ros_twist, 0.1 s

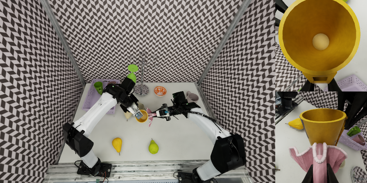R 301 -35 210, -7 89 -44, 85 29 44, 18. L 318 87 240, 19 -41 -89, -60 67 -44, 23. Camera -69 44 879, 63 5 -77, 9 -100 1

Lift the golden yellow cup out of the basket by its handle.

right_twist: {linear: {x: 0.018, y: 0.000, z: -0.048}, angular: {x: 0.00, y: 0.00, z: 0.00}}
right_gripper: {position: 0.000}
left_twist: {linear: {x: 0.007, y: -0.018, z: 0.011}, angular: {x: -0.10, y: -0.06, z: -0.01}}
left_gripper: {position: 0.000}
